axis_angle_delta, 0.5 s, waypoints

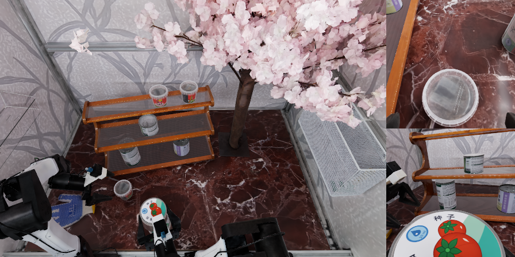R 117 67 177, 92 40 2, 40 -91 -9, 84. L 252 266 96, 13 -83 -55, -99 -16 0, 93. Camera -112 -58 887, 63 0 -77, -1 -100 0

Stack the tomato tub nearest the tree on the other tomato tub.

right position: -0.2 -0.3 -2.3; rotation: -0.99 -0.13 -0.01 5.5; gripper: 7.9
left position: 0.0 0.0 0.0; gripper: 9.3
